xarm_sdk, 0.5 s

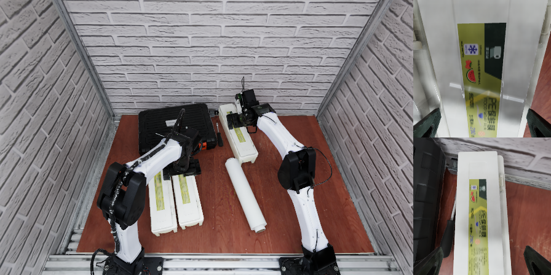R 589 -99 132, 57 14 -81, 24 -97 0, 97. L 319 154 93, 7 6 -100, 22 -97 -4, 95. Camera -111 63 885, 62 -1 -78, 0 -100 1
right.set_servo_cartesian([588.6, -98.5, 131.7, 179.9, -36.2, 14.1])
right.set_gripper_position(845)
left.set_servo_cartesian([318.9, 154.3, 92.8, -177.7, -4.6, 12.6])
left.set_gripper_position(828)

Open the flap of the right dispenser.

right.set_gripper_position(850)
left.set_servo_cartesian([320.1, 153.8, 95.0, -178.1, -4.8, 12.6])
left.set_gripper_position(799)
